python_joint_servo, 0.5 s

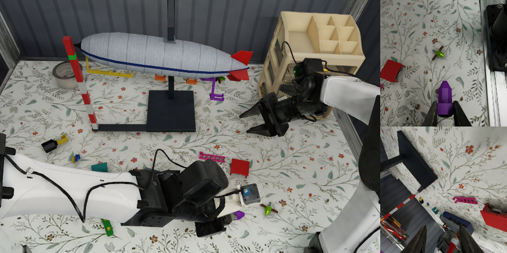R joints -3 99 68 -43 -46 47, 358 -199 118, 21 71 -67, -60 -45 -66, 38. L joints -73 97 55 -2 2 14, 123 -126 92, 17 -70 -69, -98 -10 -14, 18. Camera -122 2 696, 63 -6 -78, -4 -100 5
right.servo_j([-0.052, 1.732, 1.189, -0.759, -0.795, 0.825])
right.gripper.move(0.038)
left.servo_j([-1.282, 1.689, 0.959, -0.034, 0.027, 0.237])
left.gripper.move(0.018)

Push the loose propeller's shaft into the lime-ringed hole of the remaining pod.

right.servo_j([-0.038, 1.794, 1.295, -1.026, -0.807, 1.159])
left.servo_j([-1.228, 1.735, 1.051, -0.120, -0.103, 0.697])
left.gripper.move(0.005)
